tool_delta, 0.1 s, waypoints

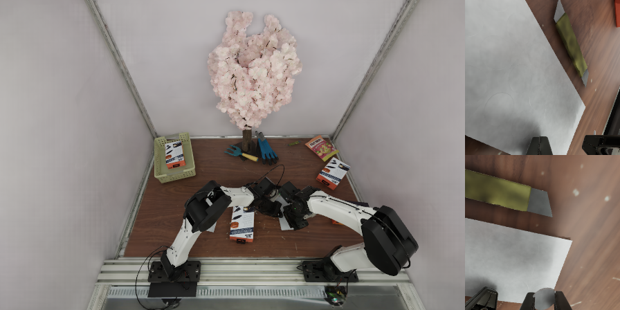R 245 847 300, 1 100 -1, 30 -2 -95, 18. L 209 869 347, 71 68 -20, 54 -70 -46, 1. Camera 887, -2 77 64, 100 2 0

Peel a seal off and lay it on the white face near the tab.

R500502487500499500497 L500498498504499499502
